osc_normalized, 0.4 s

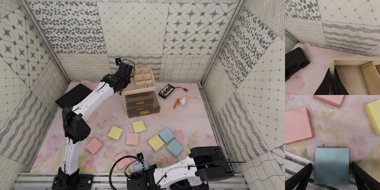R 46 -64 17, 47 16 -87, 32 -95 0, 93. L 531 80 273, 83 20 -52, 22 -97 -1, 10. Camera -114 -55 872, 64 0 -77, 0 -100 1

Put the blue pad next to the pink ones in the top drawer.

[-0.003, 0.002, -0.001, 0.001, 0.005, 0.005, -0.13, 0.000, 0.000, 0.000, 0.000, 0.000, 0.000, 0.93]
